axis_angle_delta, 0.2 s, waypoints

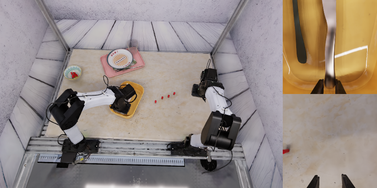R 315 -369 121, 41 -8 -91, -19 -98 0, 29. L 217 82 38, 9 -4 -100, -35 -94 1, 14. Camera -165 -37 951, 48 1 -87, 3 -100 1

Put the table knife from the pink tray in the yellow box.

right position: 0.0 0.0 0.0; rotation: 0.20 0.91 0.36 0.2; gripper: 3.0
left position: 0.1 0.1 -0.3; rotation: 0.77 0.62 0.15 0.8; gripper: 0.0
